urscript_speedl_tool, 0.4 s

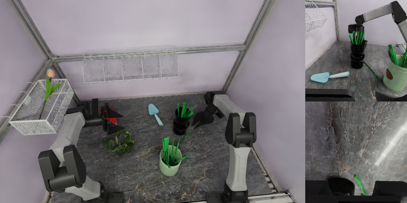R 245 795 480, -29 95 -13, 42 1 -91, 21. L -173 636 413, 95 18 26, 27 -2 -96, 74. Camera 858, -1 75 66, 100 2 0

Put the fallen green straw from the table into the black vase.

speedl(in_tool([0.001, -0.001, 0.004, -0.01, 0.00, 0.00]), a=5) # right
rq_move(175) # right
speedl(in_tool([0.000, 0.000, 0.000, 0.00, 0.00, 0.00]), a=5) # left
rq_move(1) # left
